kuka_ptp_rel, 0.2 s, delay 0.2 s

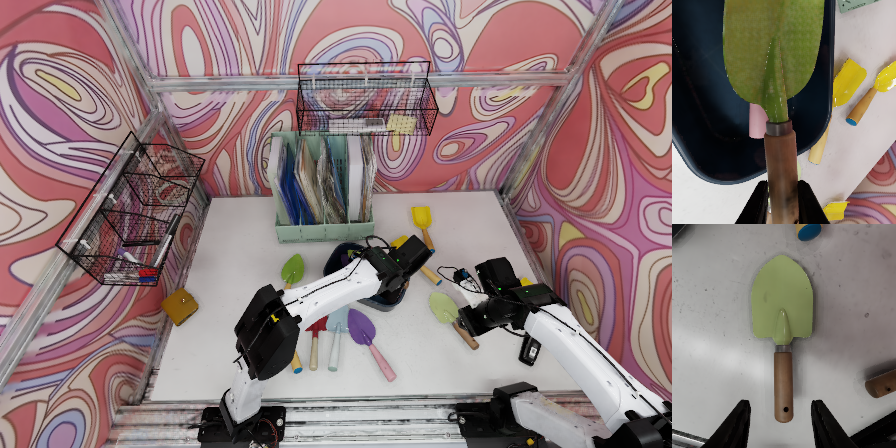R joints 11 62 45 -58 -1 -12, 205 -262 97, 25 7 -97, 38 -93 3, 43. L joints -56 115 99 -49 -14 -110, 305 -75 134, 44 -21 -87, 72 -49 49, 19. Camera -102 69 872, 63 1 -78, -1 -100 -2

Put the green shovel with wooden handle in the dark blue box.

R: PTP_REL {A1 0.04, A2 -0.06, A3 0.02, A4 -0.03, A5 0.00, A6 0.03}
R: GRIP(44.2)
L: PTP_REL {A1 0.00, A2 -0.26, A3 -0.36, A4 0.29, A5 0.13, A6 0.15}
L: GRIP(5.9)
